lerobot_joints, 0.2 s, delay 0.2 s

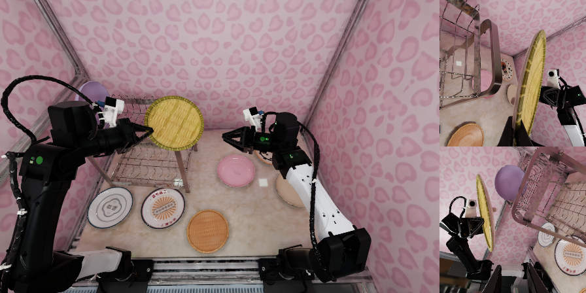R joints 12 77 75 -4 -64 61, 314 -82 414, 23 97 -6, 37 -14 -92, 25. L joints -13 74 110 -61 31 -42, 288 150 474, 64 -67 -38, -19 -61 77, 5. Camera -122 -60 890, 64 0 -77, -1 -100 -1
{"right_j1.pos": 12.2, "right_j2.pos": 76.7, "right_j3.pos": 74.6, "right_j4.pos": -4.2, "right_j5.pos": -63.9, "right_j6.pos": 61.0, "right_grip.pos": 27, "left_j1.pos": -12.9, "left_j2.pos": 74.1, "left_j3.pos": 109.6, "left_j4.pos": -61.1, "left_j5.pos": 31.1, "left_j6.pos": -41.8, "left_grip.pos": 5}

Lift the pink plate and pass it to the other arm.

{"right_j1.pos": 7.5, "right_j2.pos": 82.3, "right_j3.pos": 74.9, "right_j4.pos": -25.8, "right_j5.pos": -63.7, "right_j6.pos": 41.2, "right_grip.pos": 27, "left_j1.pos": -8.5, "left_j2.pos": 79.0, "left_j3.pos": 121.8, "left_j4.pos": -67.2, "left_j5.pos": 25.3, "left_j6.pos": -35.2, "left_grip.pos": 0}
